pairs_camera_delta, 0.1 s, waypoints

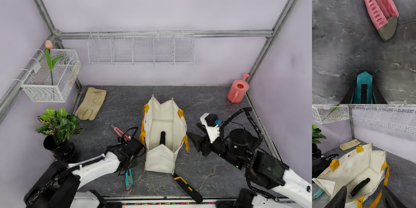R 141 96 640, -64 -39 66, 75 -50 44, 54. L -146 287 866, -10 30 95, 96 -20 17, 24. Camera 866, 0 -63 -77

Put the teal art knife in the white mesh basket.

R: position x=+0 y=+0 z=+0 rotation rx=-0.1 ry=+0.1 rz=+0.0 grip=+1 | L: position x=-10 y=-43 z=-68 rotation rx=-1.5 ry=-0.5 rz=-0.3 grip=-24
